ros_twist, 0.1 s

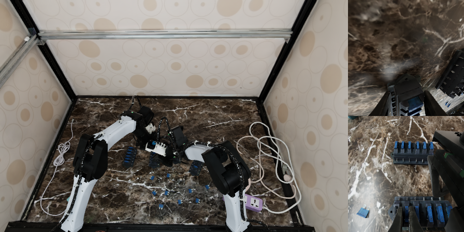R 340 14 45, 7 77 -64, 99 -12 -3, 10. L 401 20 29, -13 -38 -92, -5 -92 39, 44. Camera -100 -74 929, 62 -1 -79, -2 -100 -1

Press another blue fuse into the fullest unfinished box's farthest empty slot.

right_twist: {linear: {x: -0.055, y: -0.143, z: 0.034}, angular: {x: 0.05, y: -0.07, z: -0.02}}
right_gripper: {position: 0.010}
left_twist: {linear: {x: 0.000, y: 0.000, z: 0.000}, angular: {x: 0.00, y: 0.00, z: 0.00}}
left_gripper: {position: 0.038}
